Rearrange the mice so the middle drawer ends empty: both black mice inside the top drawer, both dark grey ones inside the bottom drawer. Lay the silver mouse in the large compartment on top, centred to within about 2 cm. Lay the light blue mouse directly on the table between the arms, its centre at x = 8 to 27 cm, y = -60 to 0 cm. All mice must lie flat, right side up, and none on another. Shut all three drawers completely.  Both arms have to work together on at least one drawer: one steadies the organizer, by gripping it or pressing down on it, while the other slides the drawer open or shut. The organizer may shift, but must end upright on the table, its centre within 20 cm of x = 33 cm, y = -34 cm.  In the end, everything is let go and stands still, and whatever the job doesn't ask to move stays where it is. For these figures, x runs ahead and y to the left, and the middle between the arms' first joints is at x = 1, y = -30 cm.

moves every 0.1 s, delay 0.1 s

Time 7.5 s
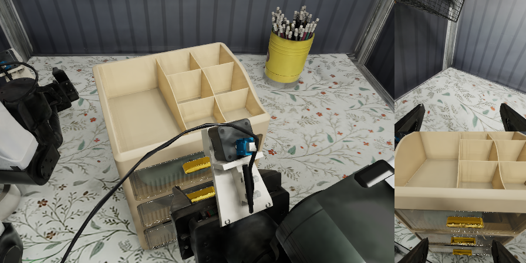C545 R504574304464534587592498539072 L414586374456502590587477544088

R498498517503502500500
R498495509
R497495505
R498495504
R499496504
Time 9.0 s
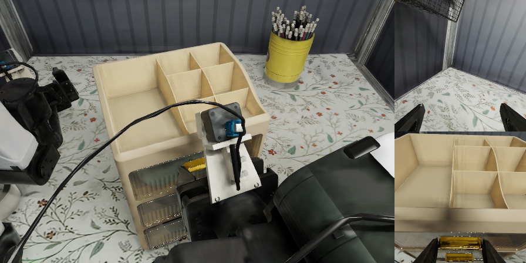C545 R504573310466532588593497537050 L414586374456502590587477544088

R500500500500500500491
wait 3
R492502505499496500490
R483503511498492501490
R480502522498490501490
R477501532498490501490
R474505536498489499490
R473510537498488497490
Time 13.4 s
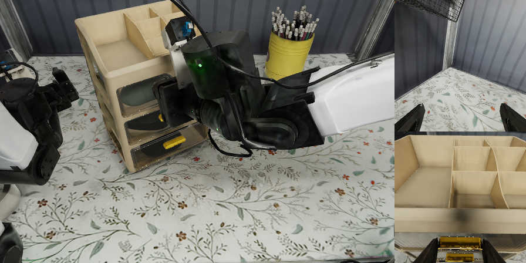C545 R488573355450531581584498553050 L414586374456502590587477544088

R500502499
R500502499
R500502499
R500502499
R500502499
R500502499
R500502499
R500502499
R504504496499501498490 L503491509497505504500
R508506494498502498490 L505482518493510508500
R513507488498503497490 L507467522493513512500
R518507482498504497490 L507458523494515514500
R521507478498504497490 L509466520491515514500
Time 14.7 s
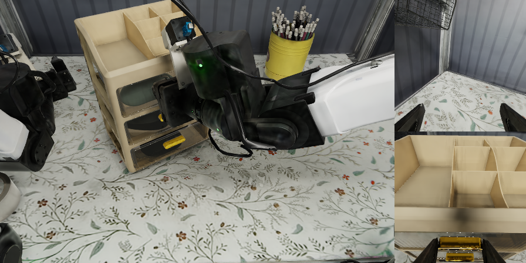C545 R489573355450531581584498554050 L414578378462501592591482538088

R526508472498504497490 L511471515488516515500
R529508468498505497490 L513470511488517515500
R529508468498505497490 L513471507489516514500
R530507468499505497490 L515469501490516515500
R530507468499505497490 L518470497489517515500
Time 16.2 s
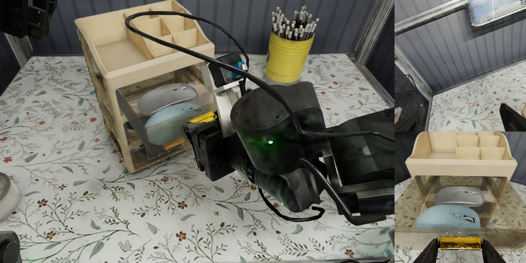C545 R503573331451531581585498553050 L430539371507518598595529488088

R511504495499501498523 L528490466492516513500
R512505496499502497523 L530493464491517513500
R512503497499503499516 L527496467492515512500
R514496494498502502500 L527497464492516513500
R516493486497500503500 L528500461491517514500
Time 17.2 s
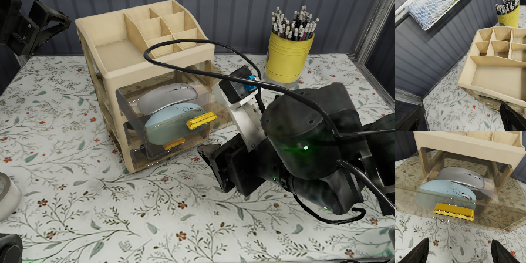C545 R512576328447542573576486563071 L448535349531542585573546450088

R528485512492492506500 L516507471493514511500
R529483513492493507500 L515505472494514511500
R530481517493493509500 L514506473495514512500
R526483518494492509500 L513508475494514512500
R524482520496492510500 L512510476494513513500
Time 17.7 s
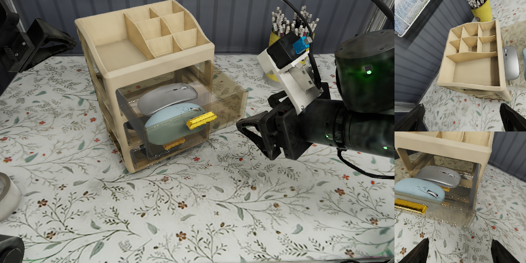C545 R525573337442547567572491569071 L455537340539553575558550435088

R523479519498493511500 L509510479494512513500
R521476518500493512500 L507510480494511513500
R522475519501493512500 L505510482495511513500
R515475514502494511500 L503507485496509511500
R515477515502495510500 L504508485496510512460
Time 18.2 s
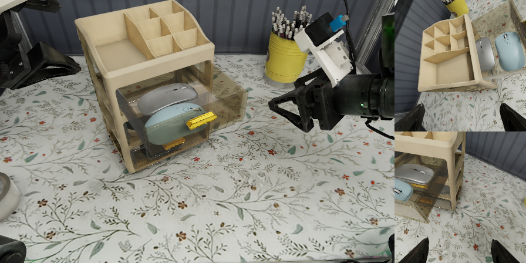C545 R538573348439548563570495571071 L460541334542563565541551424088

R517478516502497509500 L505509484495512514460
R519478518502500509500 L506508485496511513460
R517480516502502508500 L505512485495512515460
R513481513501503507500 L505514484494514518461
R509479508502503506500 L506515485493514520482
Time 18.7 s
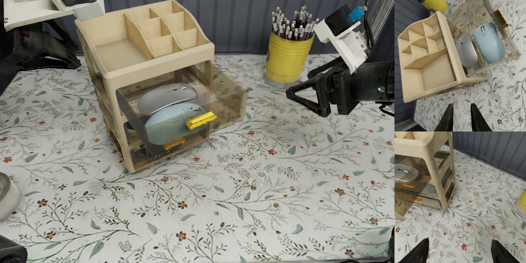C545 R547574356436547560568500573071 L464546329540575553519550415009

R505478506503504506500 L506516486492514521500
R502481502502504506500 L508516489492510520500
R502482501501504506500 L510513491493507518500
R502483502501505505500 L515509497494501514500
R502483502501505505500 L518508504493495511500
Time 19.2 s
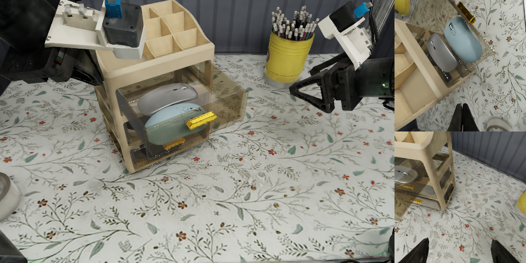C545 R548573357435546560567500574071 L472553326529588537492540409000

R502484502501505505500 L523503511493486506500
R503488502500505504500 L526502515493482503500
R502494502499504503500 L521501513494482501500
R502498503499503502500 L517500511495483500500
R502500503 L513497509497485499500
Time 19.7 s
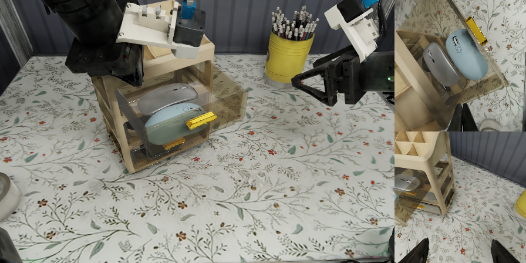C545 R548569357434543562569502572071 L484556331518593531500531405000

R502500502 L513497509497487499500
R501500502 L511498507497490500500
L509499506497491501500
L506499503498493501500
L505499502498495501500
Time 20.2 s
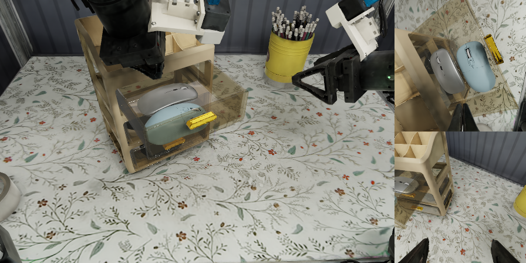C545 R548568358435543563571503571071 L490556336516594530512529405000

L504499502498496501500
L505498502498497501500
L506499502498498502500
L503499500
hold
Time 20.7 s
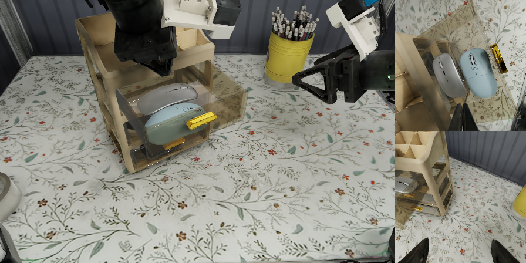C545 R548568358435543563571503571071 L493556338515594529516527405000

L498500497
L498499497
L498499498
hold
hold
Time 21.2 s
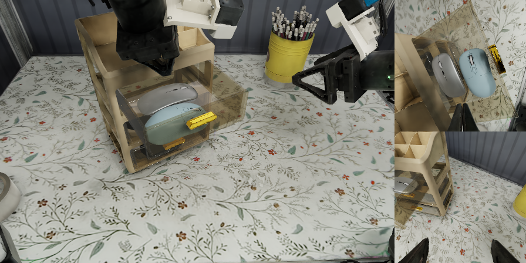C545 R548568358435543563571503571071 L493555337514595529516527405000

hold
hold
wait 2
L500506498496495495540
L498513495492491492540
L497523492487486489540
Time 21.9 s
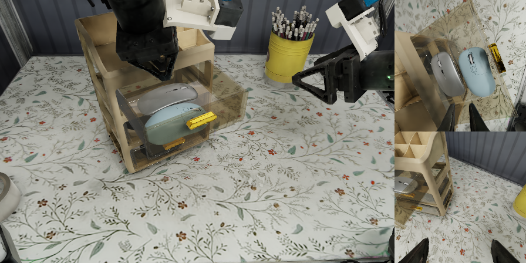C545 R548568358435543563571502571071 L492557337513595527518525405027

L496525490484483486519
L497524488483482485511
L499524486482482486500
L502515489487487488500
L502508492491491491500
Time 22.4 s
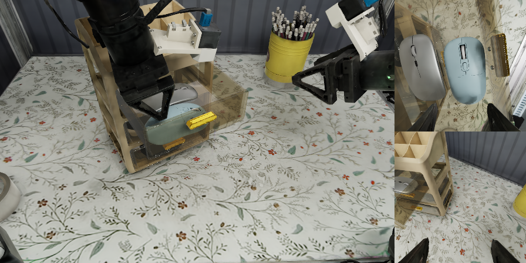C545 R548568358435543563571502571071 L488569334516598511539504408058

L501503495494493492500
L499501496497495494500
L499500496498497495500
L500499496499498495500
L500498497499499495500
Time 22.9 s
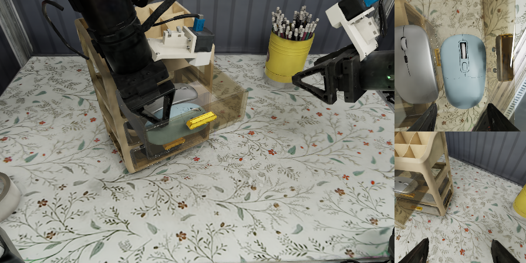C545 R548568358435543563571502571071 L488571333519598506546497411058

L500499497499499496500
L500498497499500496500
L500498497500500497500
L500499498
L503507502498499500500
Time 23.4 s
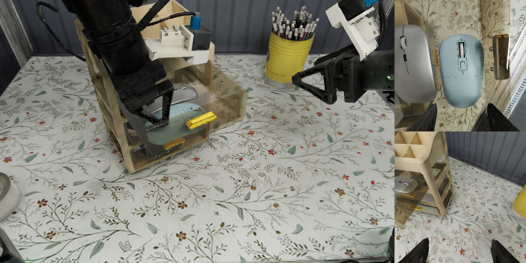C545 R548568358435543563571502571071 L488570333522597506547495412058

L504513504497498501500
L505515505496498501500
L504518506497498503500
L503518506497498504500
L502517506498498505500
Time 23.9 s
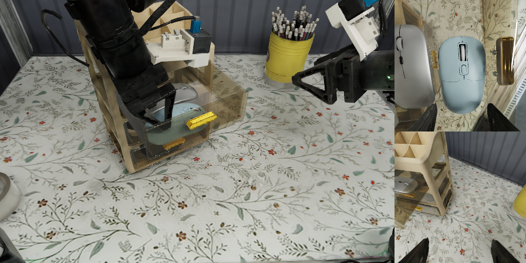C545 R548568358435543563571502571071 L488573333523597505548493413058

L502514507499499505500
L503512508500499506500
L503512508501499506500
L505512507501500507500
L504510507501500506500
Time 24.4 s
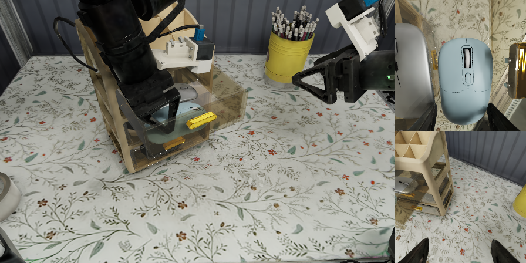C545 R548568358435543563571502571071 L489576335521598503550492414058

L503508506501501505500
L502505506502500504500
L501503505502500503500
L501502505502500503500
L501502505502501503500
L501502504501501503500
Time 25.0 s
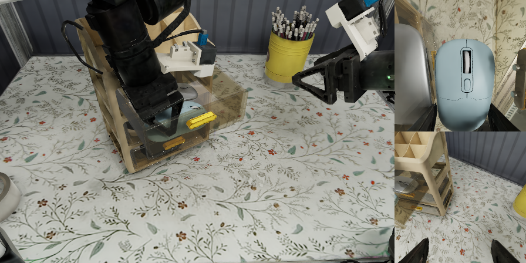C545 R548568358435543563571502571071 L490578335519598503550493414058

L501501504
L500501502
hold
hold
hold
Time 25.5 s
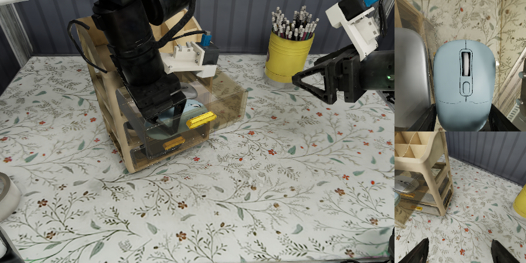C545 R548568358435543563571502571071 L490578336517598504550495414058

hold
hold
hold
L499500499500500501490
L500500499500500501490
L500500499500500500491
L500500499500500500492
L500500499500500500492
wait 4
L495492496500501503490
L490483493501502505490
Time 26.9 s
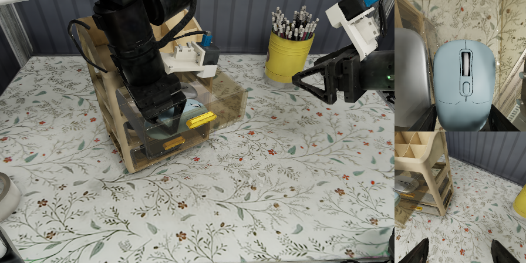C545 R548568358435543563571502571071 L490578336516599505550496414057

L489463493506504504490
L491448496511506501490
L491450494513511499490
L489458491514514497490
L477472483514515495490
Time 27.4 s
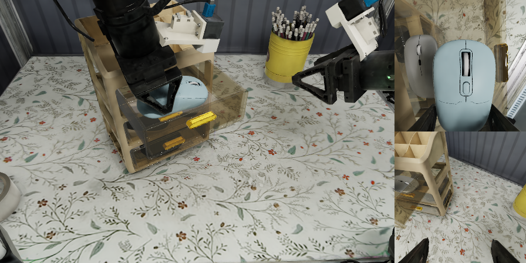C545 R548568358435543563571502571071 L489564335514598513544506410057

L468477478515516492490
L471484481512513492490
L472490485512513491490
L474497489511512491490
L471505486510513492490
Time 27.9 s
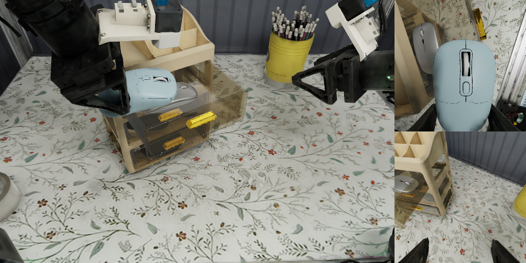C545 R548568358435543563571502571071 L476558326522594525530518406057

L472506484510515491490
L475509483510517492490
L477514483508518493490
L487512487506516494490
L490517491505515495490
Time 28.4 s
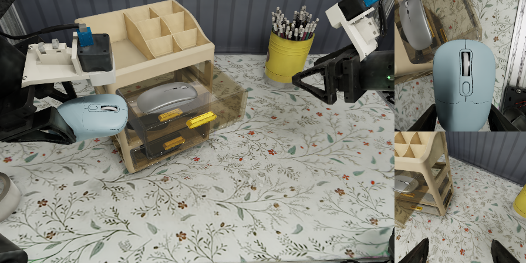C545 R548568358435543563571502571071 L460563318529591530521525405057

L491524491504515496490
L486532492502513498490
L494521495503511497490
L498521498502510497490
L499527499499509498490
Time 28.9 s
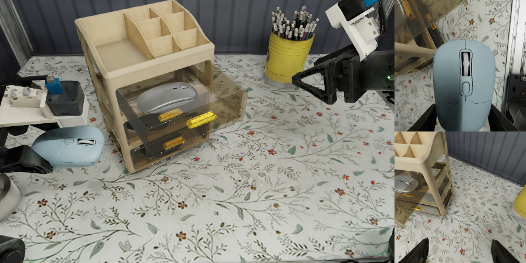C545 R548568358435543563571502571071 L453574314530591528512525404057

L495537499497506500490
L497529501498505499490
L499529505499504499490
L500532508498503500490
L500541508496503501490
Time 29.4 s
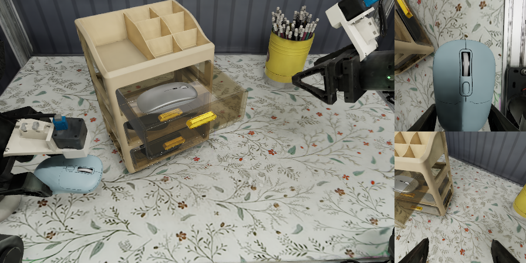C545 R548568358435543563571502571071 L450587312527594519506518402057

L500534508497502501490
L501534510498501502490
L502536511498500503490
L502543510495500503490
L502534508496499502490
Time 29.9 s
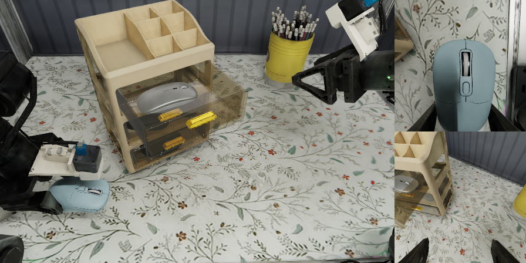C545 R548568358435543563571502571071 L449602313523597508503508400057

L503531511497499502490
L505530513497499502490
L505528507495500501490
L504525501494499501490
L503515499497499500490
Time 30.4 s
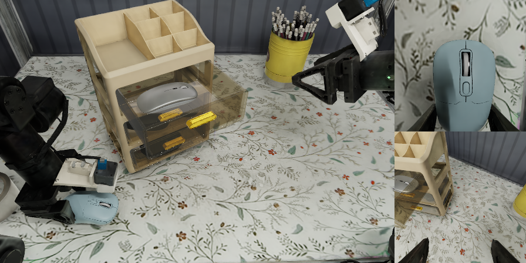C545 R548568358435543563571502571071 L450616316517598497501497400057

L503506500
L503503500
L502502498
L502502497
L502502496
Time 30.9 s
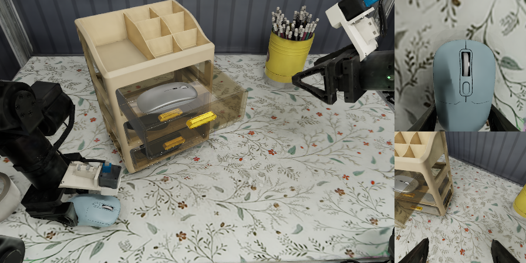C545 R548568358435543563571502571071 L450618317516599497500497400057

L502502496499498498514
L502501497499499498514
L503500499500499498511
L503499500
L502499500
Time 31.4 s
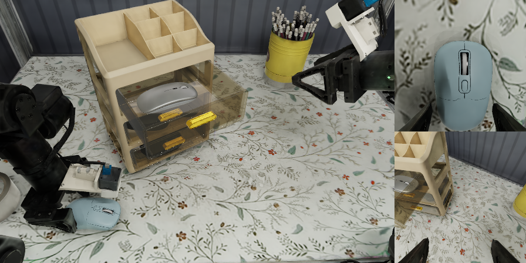C545 R548568358435543563571502571071 L450619316517599496502496400070

hold
hold
hold
L499483495500497500500
L498465490500494500500
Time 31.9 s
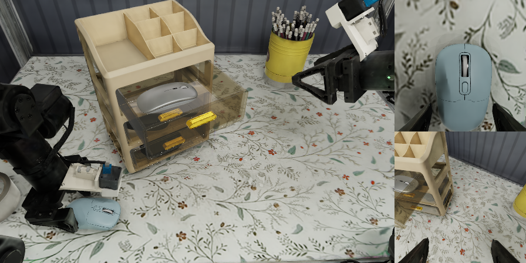C545 R548568358435543563571502571071 L450618316518598496502496400070

L498444490503489500500
L498432492505485499500
L499429492505481499500
L500431490503478499500
L504437494501475499500
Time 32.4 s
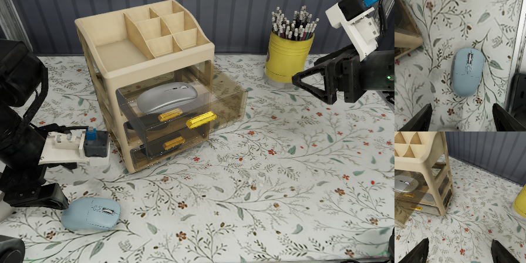C545 R548568358435543563571502571071 L451595316521597512517509402070

L505441500501472500500
L507449504502470500500
L508455509503468500500
L511461514504467498517
L513464520506466497517
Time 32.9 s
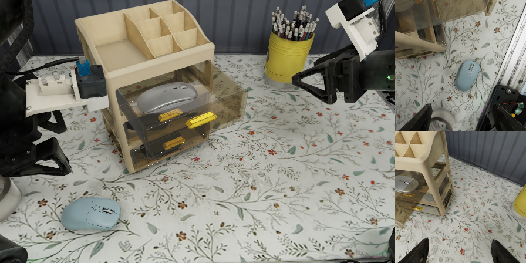C545 R548568358435543563571502571071 L457573316522595523542512410074

L515468523506465496509
L515471523507465495500
L515474524507465494500
L515476525508466494500
L516477526508466493500
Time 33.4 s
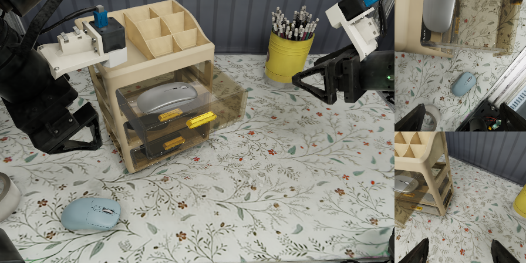C545 R548568358435543563571502571071 L464563319518593531569510428087

L518478527509466493500
L518480527510467492500
L519482527510467492500
L517482527511467491500
L517482527511467491500
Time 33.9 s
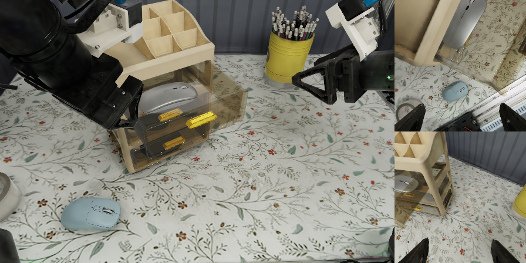C545 R548568358435543563571502571071 L472560324511592537589507455087

L515485526511468492500
L514487524511468493500
L514488524511468493500
L515488525512469493500
L514488525512469493500
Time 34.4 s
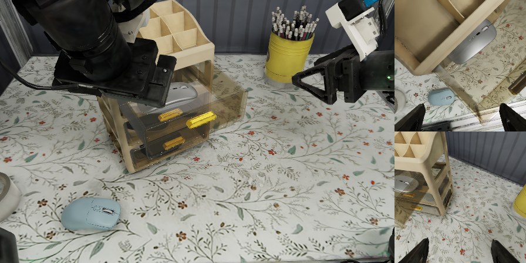C545 R548568358435543563571502571071 L479559329504590543599502487087

L513489523513469493500
L512489523513470493500
L511490522514470494500
L511489522514470494500
L511489521515471494500
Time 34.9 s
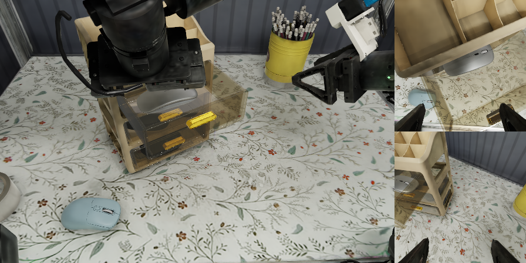C545 R548568358435543563571502571071 L486559334496587549598493520087

L510490519514474495500
L507490518514478496500
L505490516513483497500
L503491515512486498500
L501490512510490500500
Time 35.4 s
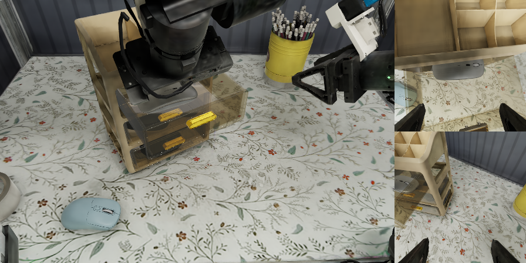C545 R548568358435543563571502571071 L491560337490584554588482544087

L502492512509492501500
L502494511509493503500
L503496511509494504500
L502496511508495504500
L500494510508496504500
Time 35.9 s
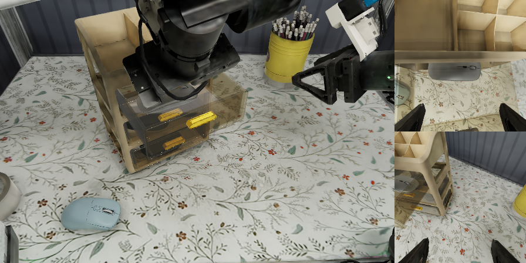C545 R548568358435543563571502571071 L493560338487582555583479551087

L498492509508497504500
L497491509507498504500
L498491509507499504500
L498491509507499505500
L498493508506499504500
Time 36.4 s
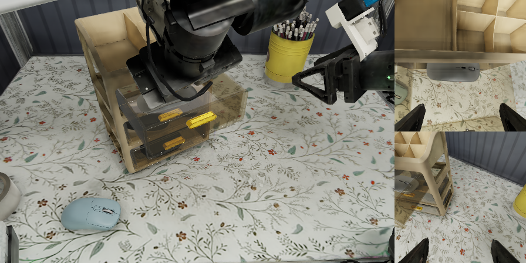C545 R548568358435543563571502571071 L494560339486581556582478552087

L497495506505499504500
L497497503503500503500
L498497502
hold
hold
